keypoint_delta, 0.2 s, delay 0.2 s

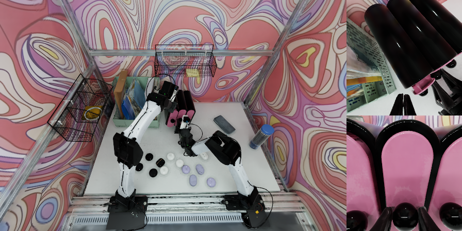R 48 767 598, -11 4 99, 97 21 10, 30. L -26 623 603, 14 77 62, 88 19 -43, 0. Camera 881, 0 77 64, 100 0 0

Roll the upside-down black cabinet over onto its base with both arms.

R518493508563489508497493497
